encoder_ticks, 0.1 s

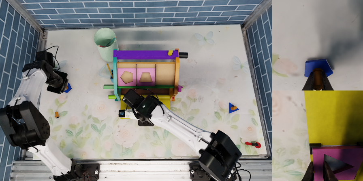R joints 51 116 89 -62 0 -39, 248 -9 61, 1 1 -100, 100 -2 1, 16. L joints 14 126 94 -58 0 -61, 404 400 24, 0 -1 -100, 96 -28 0, 14. Camera 154 18 868, 26 2 -97, -1 -100 -2
2628,3372,3061,1344,2052,1601,16,2205,3481,3119,1389,2051,1358,14

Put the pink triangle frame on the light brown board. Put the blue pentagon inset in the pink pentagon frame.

2627,3348,3115,1267,2055,1577,0,2200,3455,3163,1325,2040,1373,0
